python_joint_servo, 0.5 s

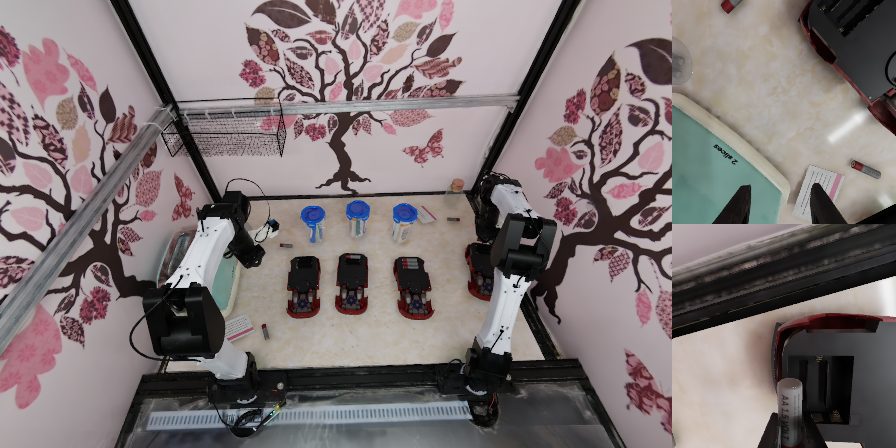R joints -16 129 113 -72 14 89, 417 -470 91, -4 -25 -97, -96 27 -3, 13. L joints 1 90 80 -71 1 46, 310 304 181, 18 0 -98, -70 -70 -13, 39. Camera -150 49 860, 65 0 -76, -3 -100 -3
right.servo_j([-0.283, 2.251, 1.968, -1.254, 0.252, 1.552])
right.gripper.move(0.013)
left.servo_j([0.018, 1.565, 1.403, -1.238, 0.011, 0.797])
left.gripper.move(0.039)

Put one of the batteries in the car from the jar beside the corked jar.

right.servo_j([-0.286, 2.254, 1.919, -1.226, 0.269, 1.560])
right.gripper.move(0.000)
